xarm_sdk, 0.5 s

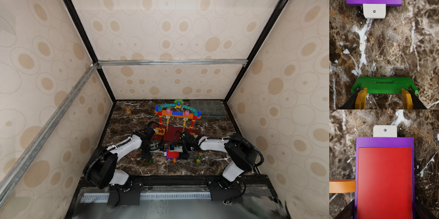R 189 -38 19, 0 47 -89, 100 -1 -1, 67. L 180 163 53, -3 -19 -98, -100 1 3, 57. Camera -126 71 897, 65 -2 -76, -2 -100 0
right.set_servo_cartesian([189.2, -37.5, 18.5, -179.6, -27.7, 89.1])
right.set_gripper_position(624)
left.set_servo_cartesian([179.8, 163.0, 53.5, 178.4, -11.2, -90.5])
left.set_gripper_position(529)

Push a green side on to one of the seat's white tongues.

right.set_servo_cartesian([188.9, -32.0, 18.4, -179.1, -29.4, 89.5])
right.set_gripper_position(490)
left.set_servo_cartesian([188.4, 164.7, 52.6, 180.6, -10.7, -89.9])
left.set_gripper_position(412)
